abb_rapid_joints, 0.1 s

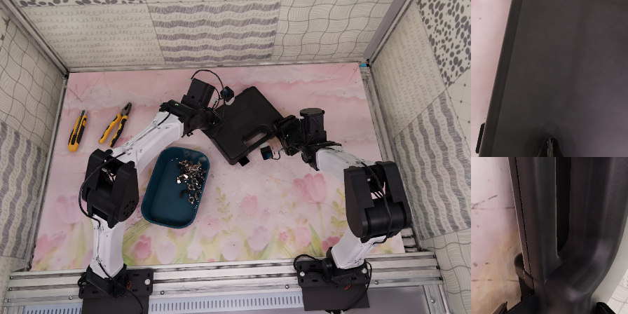R joints 8 103 52 8 -17 -106, 436 -195 51, 63 38 -68, 58 35 74, 64. L joints -31 126 103 -36 6 16, 461 7 80, 37 -36 -85, -74 -67 -4, 0. Camera -8 -29 924, 38 -2 -92, -5 -100 0
T_ROB_R: MoveAbsJ [8.1,103.0,51.6,7.6,-16.5,-106.2], vmax, fine, tool0;
T_ROB_R: g_MoveTo 63.7;
T_ROB_L: MoveAbsJ [-31.1,126.3,103.4,-35.8,5.8,16.2], vmax, fine, tool0;
T_ROB_L: g_MoveTo 0.2;

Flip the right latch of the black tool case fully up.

T_ROB_R: MoveAbsJ [8.8,102.2,54.5,-3.3,-14.1,-107.4], vmax, fine, tool0;
T_ROB_R: g_MoveTo 59.2;
T_ROB_L: MoveAbsJ [-31.5,127.4,102.3,-38.9,6.0,15.9], vmax, fine, tool0;
